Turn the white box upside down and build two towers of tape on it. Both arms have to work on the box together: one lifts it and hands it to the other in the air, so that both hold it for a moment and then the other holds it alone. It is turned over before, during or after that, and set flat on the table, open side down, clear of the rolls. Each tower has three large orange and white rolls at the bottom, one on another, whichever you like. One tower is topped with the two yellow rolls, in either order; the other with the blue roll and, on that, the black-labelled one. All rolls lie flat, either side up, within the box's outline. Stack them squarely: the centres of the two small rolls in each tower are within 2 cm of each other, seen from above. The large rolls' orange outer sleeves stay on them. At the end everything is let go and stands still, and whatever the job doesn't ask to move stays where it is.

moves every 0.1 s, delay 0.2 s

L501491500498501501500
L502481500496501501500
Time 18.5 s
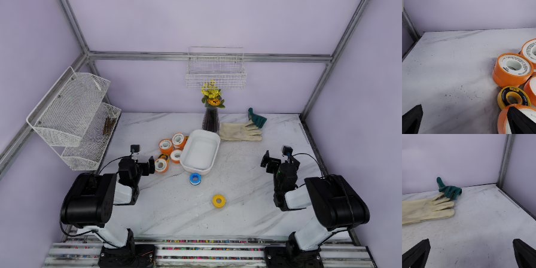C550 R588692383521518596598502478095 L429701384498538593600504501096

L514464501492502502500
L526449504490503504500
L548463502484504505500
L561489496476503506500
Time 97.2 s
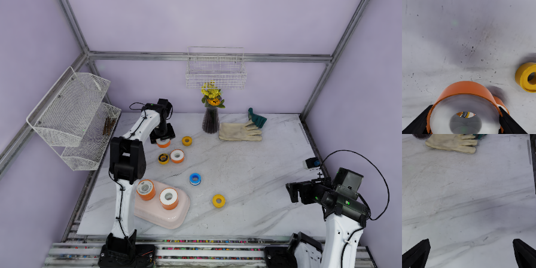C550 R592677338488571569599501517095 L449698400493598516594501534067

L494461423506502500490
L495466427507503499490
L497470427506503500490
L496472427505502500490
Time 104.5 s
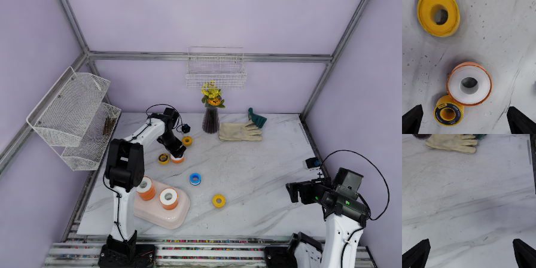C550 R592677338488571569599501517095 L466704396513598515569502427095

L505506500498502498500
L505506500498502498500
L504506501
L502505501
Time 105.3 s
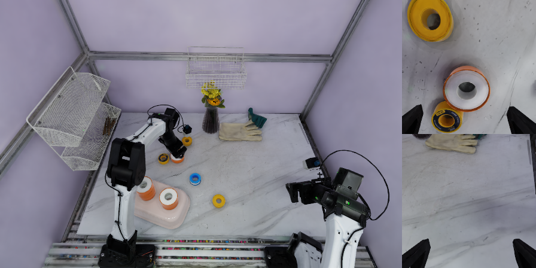C550 R592677338488571569599501517095 L468706396515598513566500425095

L501509501
L503520502
L503529502
L502538501
L502535500
L502528502
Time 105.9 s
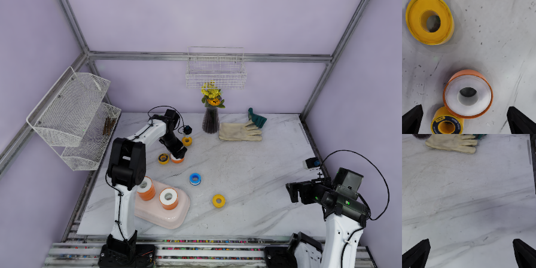C550 R592677338488571569599501517095 L468711397515598513566500425095

L502517502
L502510501
L502508499
L501508498
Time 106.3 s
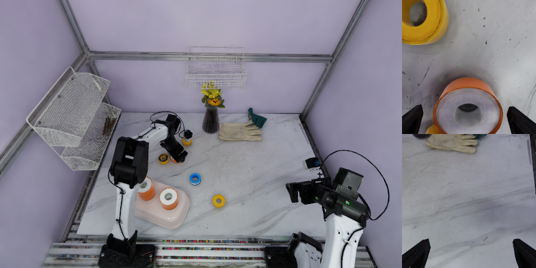C550 R592677338488571569599501517095 L468717398516598514566500425095

L501508496
L501507496
L500505497
L500502500
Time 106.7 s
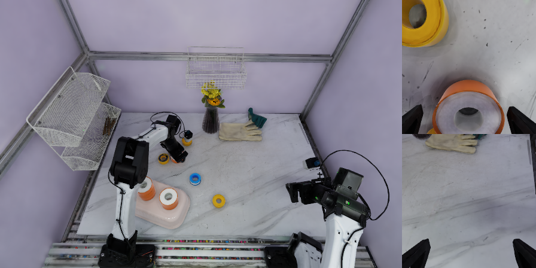C550 R592677338488571569599501517095 L469718397516598514566500425095

hold
hold
hold
hold
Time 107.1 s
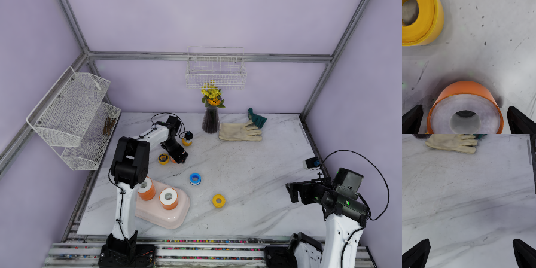C550 R592677338488571569599501517095 L469719397516598513567500425095

hold
L499499500500500501464
L499499500500500501464
L499499500500500500481
L499499500500500500492
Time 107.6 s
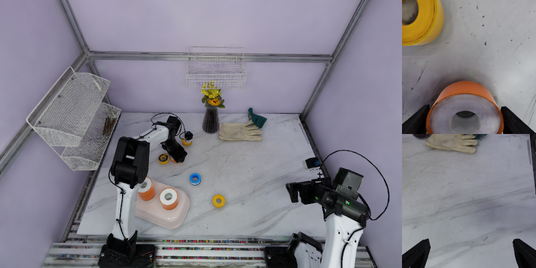C550 R592677338488571569599501517095 L469719397515598513567500425068

L499499500500500500492
L499499500500500500492
L501489501
L503479501
L508457501
L512439499
L512427482
